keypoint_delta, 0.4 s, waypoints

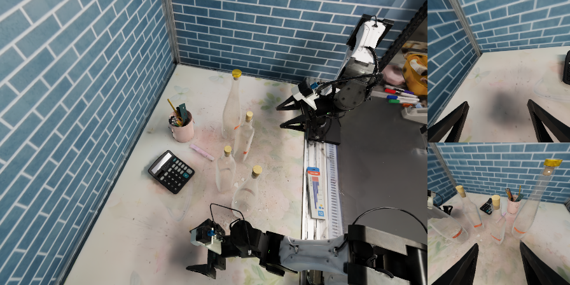R 219 537 435, -93 38 -2, -3 0 100, 67. L -58 686 70, -94 35 -4, 3 18 98, 93. Camera 795, 0 85 53, 100 0 0

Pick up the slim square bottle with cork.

R391493477532567529551565519
